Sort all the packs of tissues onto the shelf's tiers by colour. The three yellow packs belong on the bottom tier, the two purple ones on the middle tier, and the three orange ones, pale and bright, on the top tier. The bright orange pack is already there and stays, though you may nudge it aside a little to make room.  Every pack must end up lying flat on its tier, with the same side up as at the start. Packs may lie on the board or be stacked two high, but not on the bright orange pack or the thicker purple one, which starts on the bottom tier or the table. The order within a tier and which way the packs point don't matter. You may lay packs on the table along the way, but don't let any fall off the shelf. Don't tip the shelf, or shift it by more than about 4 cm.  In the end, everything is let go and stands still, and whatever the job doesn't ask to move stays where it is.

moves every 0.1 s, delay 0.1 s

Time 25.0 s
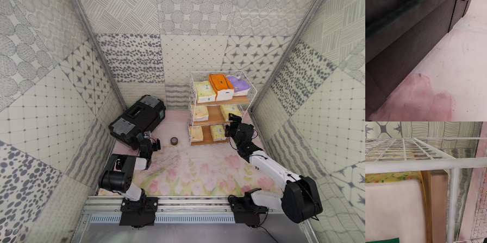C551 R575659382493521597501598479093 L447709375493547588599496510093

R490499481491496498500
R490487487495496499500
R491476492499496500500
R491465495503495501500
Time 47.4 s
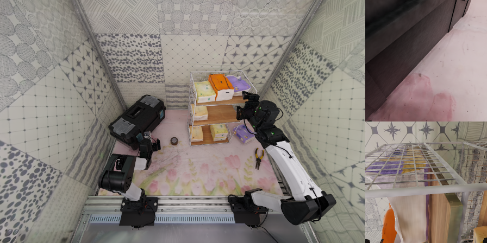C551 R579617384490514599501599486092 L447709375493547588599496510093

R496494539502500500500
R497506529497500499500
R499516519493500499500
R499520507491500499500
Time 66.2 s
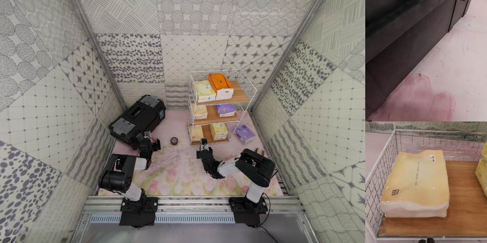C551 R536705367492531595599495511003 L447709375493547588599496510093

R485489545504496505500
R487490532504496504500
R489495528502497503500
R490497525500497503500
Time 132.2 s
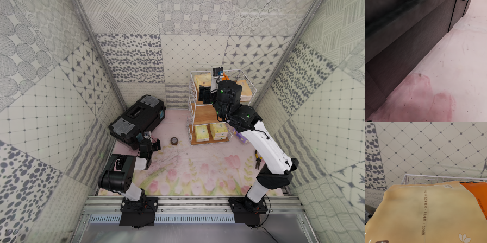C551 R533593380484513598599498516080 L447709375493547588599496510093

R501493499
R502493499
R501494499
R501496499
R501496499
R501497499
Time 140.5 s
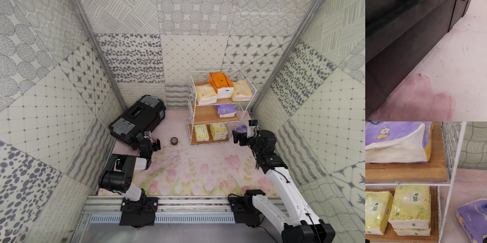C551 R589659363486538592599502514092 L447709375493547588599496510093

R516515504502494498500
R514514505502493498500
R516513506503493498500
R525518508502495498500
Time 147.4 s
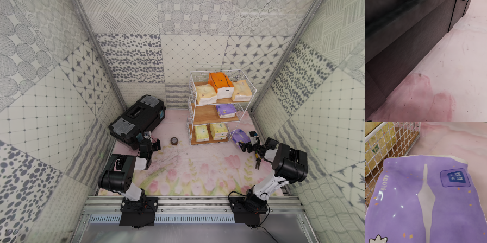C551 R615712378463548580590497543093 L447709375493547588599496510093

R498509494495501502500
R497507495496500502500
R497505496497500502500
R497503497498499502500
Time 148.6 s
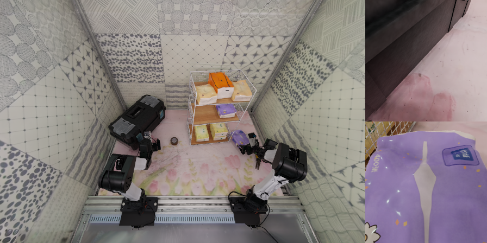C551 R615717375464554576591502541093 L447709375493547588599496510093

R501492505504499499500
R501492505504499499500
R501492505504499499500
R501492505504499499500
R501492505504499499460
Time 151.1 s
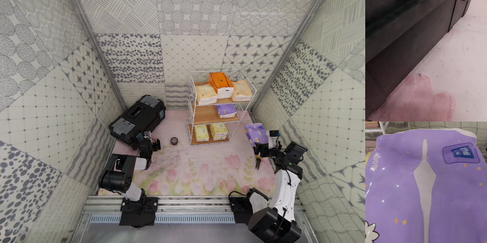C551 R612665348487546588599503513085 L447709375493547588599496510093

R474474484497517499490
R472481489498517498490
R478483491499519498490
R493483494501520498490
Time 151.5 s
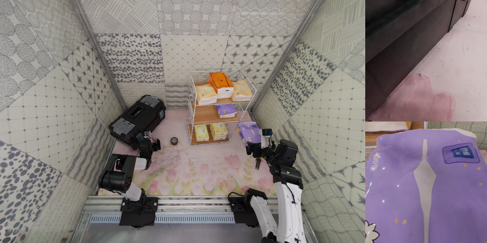C551 R596657343487547587599502513085 L447709375493547588599496510093

R497481495503520498490
R496479497504519498490
R489477497505515498490
R486476498505514499490
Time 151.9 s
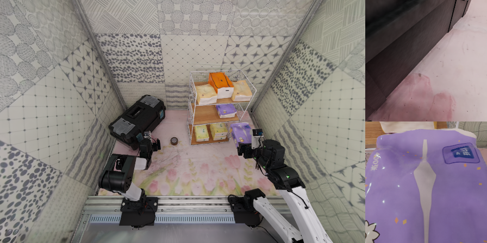C551 R584655341488549587599502512085 L447709375493547588599496510093

R488477499505515499490
R486477499505514499490
R485477500505513499490
R484476500506512500490
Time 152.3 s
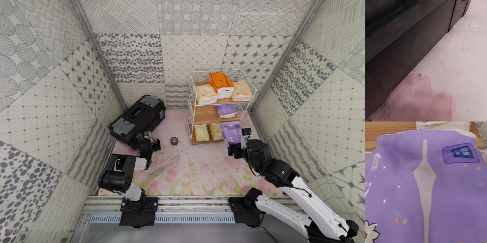C551 R571652340487550586599501514085 L447709375493547588599496510093

R484476500506511500490
R482476500506510500490
R481477500506509500490
R483476500506509500490
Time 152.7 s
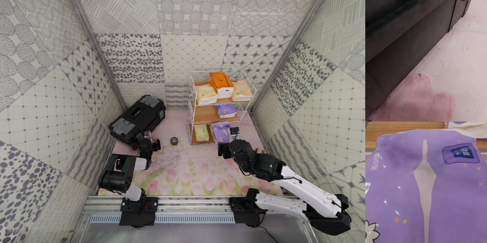C551 R557651339487552584599500516085 L447709375493547588599496510093

R493479502506509500490
R497480503506509499490
R500480503506508499490
R497479502506507499490
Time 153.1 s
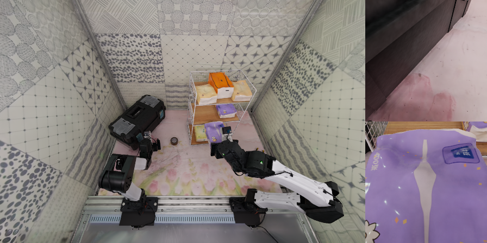C551 R549649338487553584599500516085 L447709375493547588599496510093

R499481502506507499490
R502482503506507498490
R504483504507507498490
R505483504507507498490
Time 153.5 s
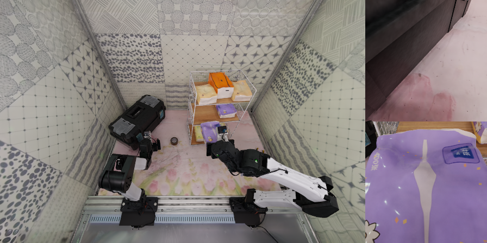C551 R544648337486553584599501516085 L447709375493547588599496510093

R505483504507507498490
R505482504507507499490
R506482504507506499490
R509483504507506498490
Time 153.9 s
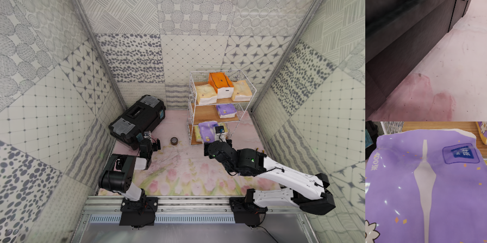C551 R541647337486553584599501516085 L447709375493547588599496510093

R511483504507506498490
R512483505507507498490
R512484505507507498490
R512484505507507498490
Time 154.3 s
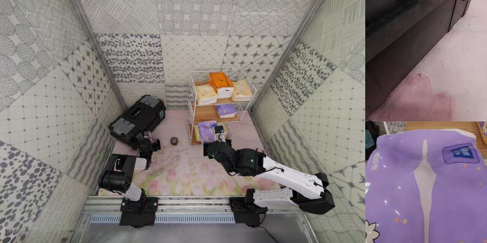C551 R540647337486553584599501516084 L447709375493547588599496510093

R512485504507506498490
R511486504506506498490
R510490504505505498490
R508493503504504499490
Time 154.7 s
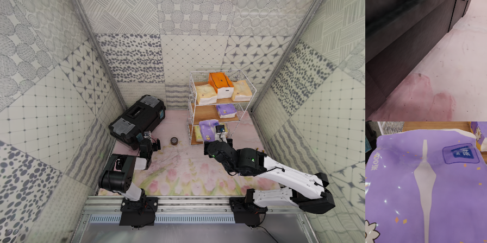C551 R542644338489550586599500513084 L447709375493547588599496510093

R505497502502502499490
R503499501
hold
hold
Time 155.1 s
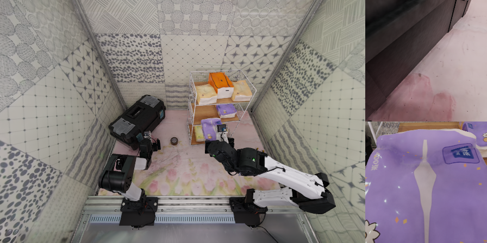C551 R543643338492548587599498511084 L447709375493547588599496510093

hold
R494500513501498501490
R488500527501495502490
R481501537502493503490
R476506542502491502490
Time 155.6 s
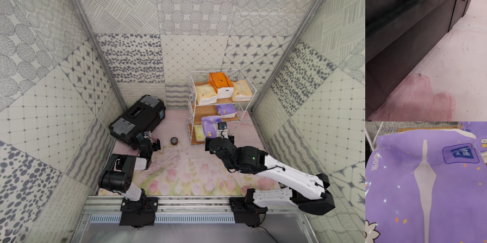C551 R544641343492546588600499509084 L447709375493547588599496510093

R471511543502489501490
R473511537502489501490
R472508537505486502490
R469505538508484503490
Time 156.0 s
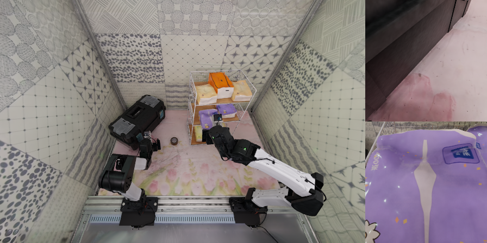C551 R541644356490545589599499512084 L447709375493547588599496510093

R472504531507485503490
R471503533510484504490
R471502535512483505490
R480513536511485504490
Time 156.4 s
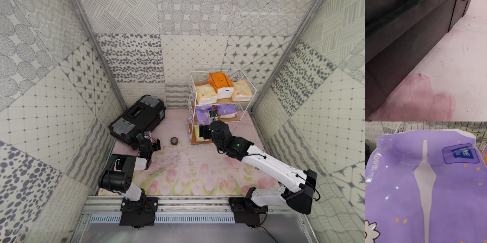C551 R537646366482539590598499520084 L447709375493547588599496510093

R487522533509488502490
R488517520507490502490
R487506510506491503514
R485495504506492504509
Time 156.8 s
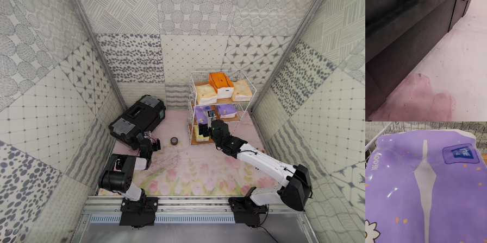C551 R537654374478535591597497525085 L447709375493547588599496510093

R487493503505493504508
R489498501503493503500
R490501501502494502500
R492502501501495501500
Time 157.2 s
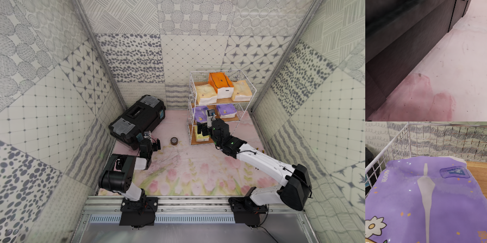C551 R535652375474531592596498527093 L447709375493547588599496510093

R494496504508497504500
R495490507515498507500
R494493513519498507500
R493493519520498507500
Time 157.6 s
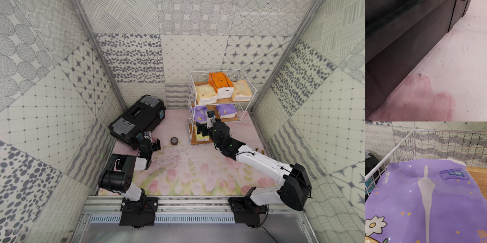C551 R534652376471523593596499530093 L447709375493547588599496510093

R490494523516496506500
R488498522511495504500
R488500508505488502500
R487503495501481500500
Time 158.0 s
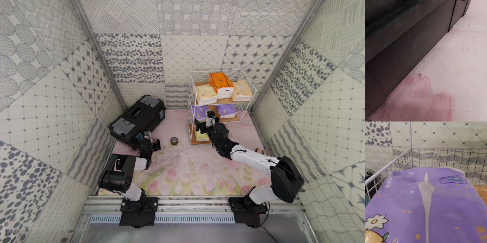C551 R534653383470508595595500530093 L447709375493547588599496510093

R487503486499476499500
R487503480499474499500
R487504477498473499500
R486503475498472499500
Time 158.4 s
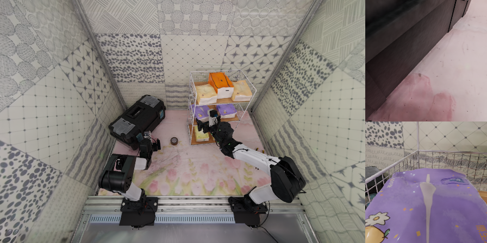C551 R535653384457506590590500543093 L447709375493547588599496510093

R487503477498473499500
R488504477497474499500
R490503476497480499500
R490502475497485499500
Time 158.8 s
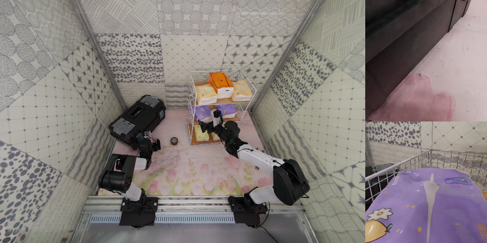C551 R537653382444506583583500556093 L447709375493547588599496510093

R490502476497490499500
R491501477497491499500
R491500478498492499500
R491499478498492499500
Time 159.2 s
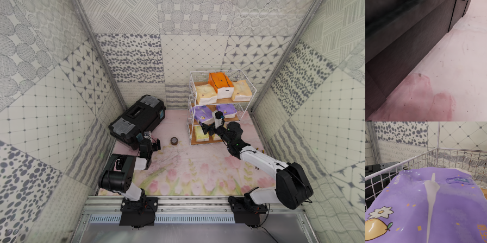C551 R538653379441506580580500560093 L447709375493547588599496510093

R491499480498493500500
R490499483498493500500
R490499486498494500500
R490499487498494500500
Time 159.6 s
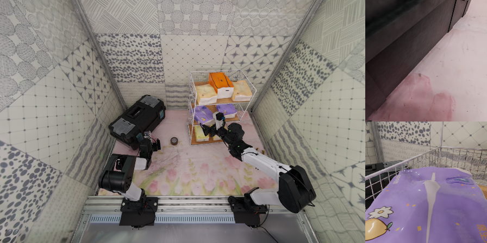C551 R538653377440507579580500561093 L447709375493547588599496510093

R490499488499494500500
R490499488499494500500
R490499489499494500500
R491499491499495500500
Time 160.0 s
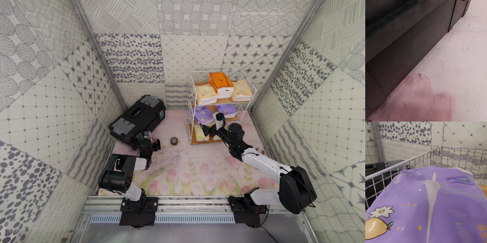C551 R538653376439507579579500561093 L447709375493547588599496510093

R491500492499495500500
R492500494499495500500
R493500495500496500500
R493500496500496500500
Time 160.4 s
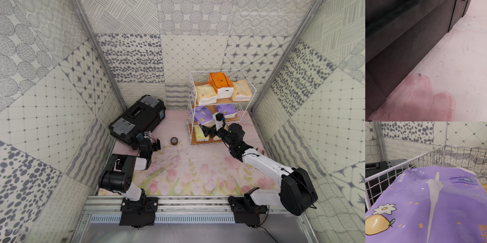C551 R538652375438508578579500562093 L447709375493547588599496510093

R494500497500497500500
R496500498
hold
hold
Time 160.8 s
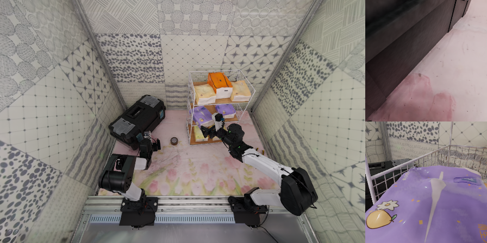C551 R536652373436508576577500564093 L447709375493547588599496510093

hold
R502500502
R502499503
R502500503
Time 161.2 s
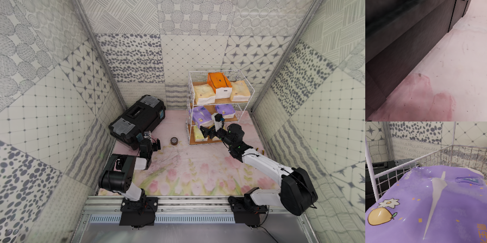C551 R535652373435508575576501565093 L447709375493547588599496510093

R502500503
R502500503
R502499503
R506500504500503500500
R511500505500505500500
R518500506500510500500
R525501507500515500500
R531502504499523500500
R536502500499531499500
R538503495499537499500
R542504493498542499500
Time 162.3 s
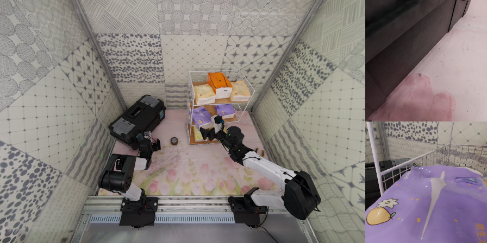C551 R535652369440508580580499560093 L447709375493547588599496510093

R538506489497543499500
R534506488496541499500
R533506489496538499500
R537506497497532499500
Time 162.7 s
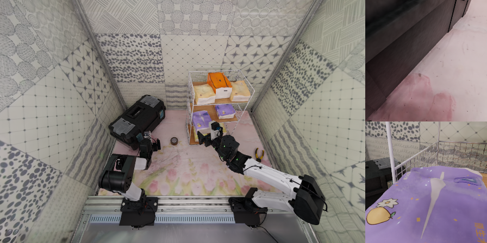C551 R533652361458510590591498542093 L447709375493547588599496510093

R536502501498529500465
R532499501499525501465
R527498499499523501471
R525498500499521501471
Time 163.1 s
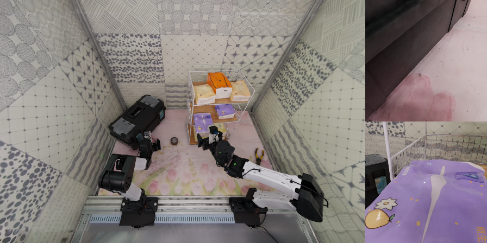C551 R534653357470512595595498531088 L447709375493547588599496510093

R524498502499520501471
R523498503500519501490
R522497503500518501490
R520497503500517501490
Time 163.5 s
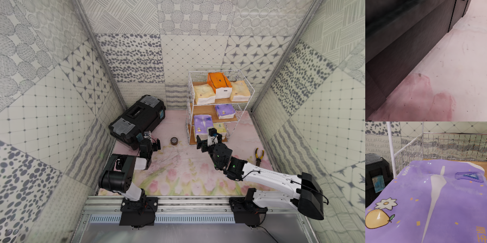C551 R533653354474512596597498526088 L447709375493547588599496510093

R521497504500517500490
R522497507500516500490
R523497509500515501490
R524497510501515501490
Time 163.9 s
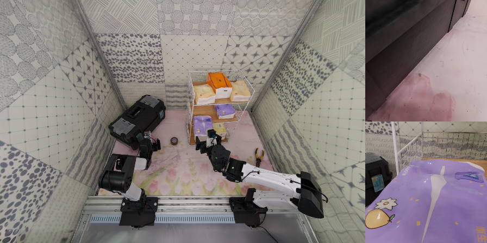C551 R532653352476513596597498524088 L447709375493547588599496510093

R523497510501514501490
R523497509501514500490
R521497508501513500490
R518497507501511500490
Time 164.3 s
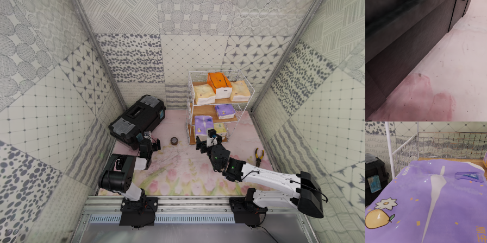C551 R534653353480513597598498521088 L447709375493547588599496510093

R514497505501509500490
R510498503501506500490
R505498501
R502499501
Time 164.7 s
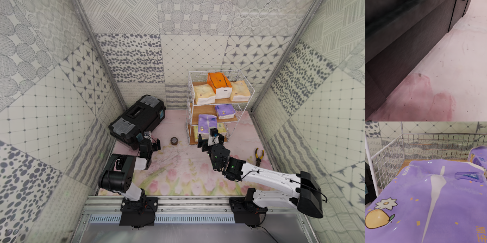C551 R537653354488512599599498512088 L447709375493547588599496510093

hold
hold
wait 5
R496496504500496501490
R493493509500493501490
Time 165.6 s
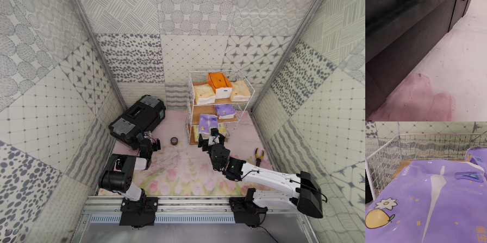C551 R538653355489512599599498511088 L447709375493547588599496510093

R492492518500493501490
R492494523500493500490
R493498527500493499490
R494500527500493499490
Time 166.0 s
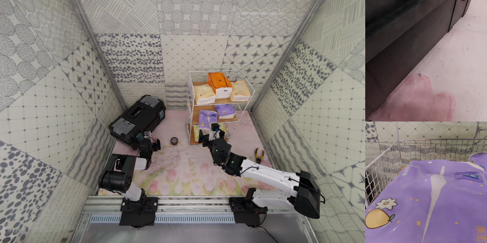C551 R538651361487512598599500513088 L447709375493547588599496510093

R494499528501493500490
R493497528501493500490
R493496527501493500490
R494496527501493500490
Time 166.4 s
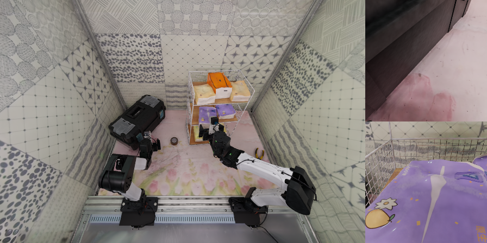C551 R539652371486514598599499515088 L447709375493547588599496510093

R499496522501494501490
R504497519501495501490
R508498512501495500490
R509497507502496500490
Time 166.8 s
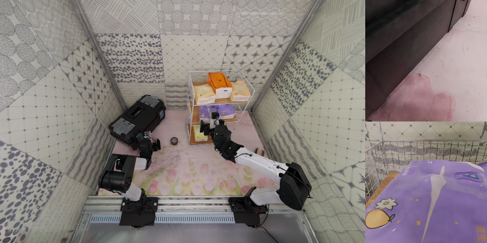C551 R542652379484515598599499516088 L447709375493547588599496510093

R504497503502496500490
R504497500502496500490
R505498498501497500490
R508499498
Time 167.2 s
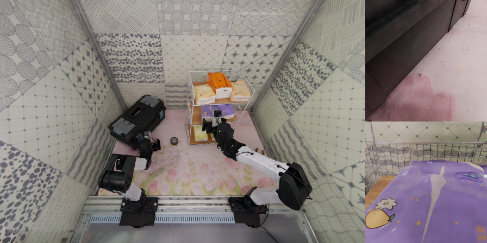C551 R545652382483514598599499517088 L447709375493547588599496510093

R506499496
R506499495
R507500495
R510501495
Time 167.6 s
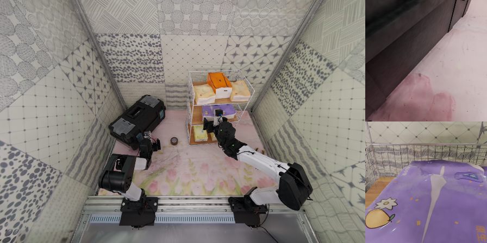C551 R546652383482514597598500518088 L447709375493547588599496510093

R511502495
R508502494
R505502494
R502502494
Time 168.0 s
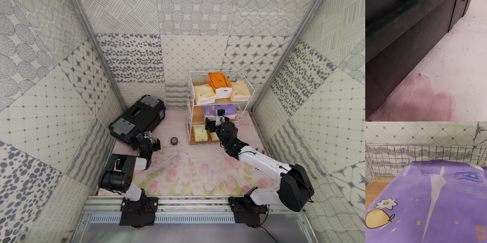C551 R549652383482514597598500518088 L448709375493547588599496510093

R502502494
R502501494
R502502494
R501500495
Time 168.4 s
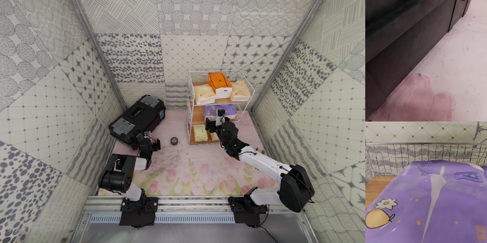C551 R549652383482514597598499518088 L448709375493547588599496510093

R501499497
hold
hold
hold
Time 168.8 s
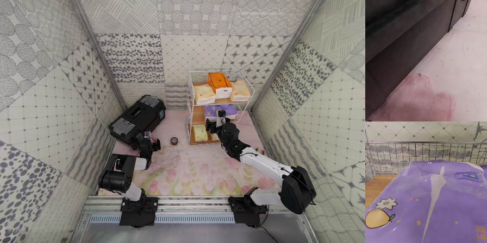C551 R550652382481514597598499519088 L448709375493547588599496510093

hold
R503499501501500501490
R505498501502500501490
R509500502
R511500502
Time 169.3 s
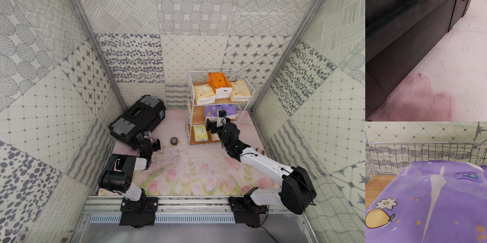C551 R551652382481513597598499520088 L448709375493547588599496510093

R508501502501501500514
R504501501501501500506
R503501502500502500505
R503502501
